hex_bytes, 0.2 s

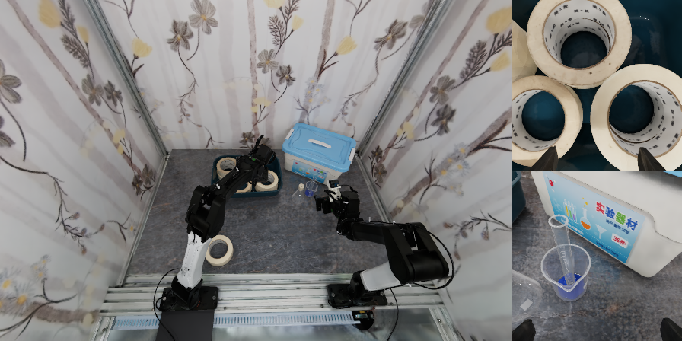R 325 805 516, -13 46 88, 98 -8 19, 95. L 6 774 597, 2 87 49, 100 -1 -3, 61. Camera 903, 0 77 63, 100 0 0

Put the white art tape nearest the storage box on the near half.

8008008008008008000008008008007FA7FD7F75B5
